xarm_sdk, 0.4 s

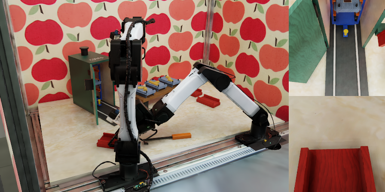R 214 282 22, 52 63 -57, 77 -64 -1, 64. L 377 192 295, 66 24 -71, 34 -94 -1, 79. Camera -699 577 632, 83 -40 -40, -43 -90 0
right.set_servo_cartesian([214.1, 282.4, 21.7, -179.4, -55.1, 49.9])
right.set_gripper_position(582)
left.set_servo_cartesian([376.8, 192.1, 294.9, -179.4, -44.7, 19.2])
left.set_gripper_position(718)

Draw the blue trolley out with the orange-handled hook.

right.set_servo_cartesian([214.0, 277.6, 29.3, -180.3, -54.7, 50.1])
right.set_gripper_position(764)
left.set_servo_cartesian([377.0, 192.2, 294.9, -179.3, -44.7, 19.2])
